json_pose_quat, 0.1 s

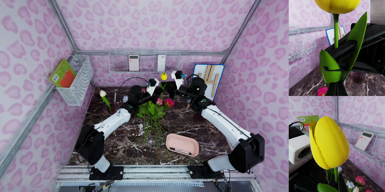R 385 -41 395, 52 85 -3, 85 -52 -5, 4. L 381 -40 351, 49 -87 1, -87 -49 2, 2. Camera -103 68 885, 63 0 -77, -1 -100 -1
{"right": {"position": [0.385, -0.041, 0.395], "rotation": [0.354, -0.634, -0.336, -0.600], "gripper": 0.004}, "left": {"position": [0.381, -0.040, 0.351], "rotation": [0.365, 0.610, -0.352, 0.609], "gripper": 0.002}}

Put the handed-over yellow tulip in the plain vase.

{"right": {"position": [0.383, -0.038, 0.394], "rotation": [0.363, -0.630, -0.337, -0.598], "gripper": 0.000}, "left": {"position": [0.381, -0.039, 0.351], "rotation": [0.362, 0.610, -0.351, 0.611], "gripper": 0.000}}
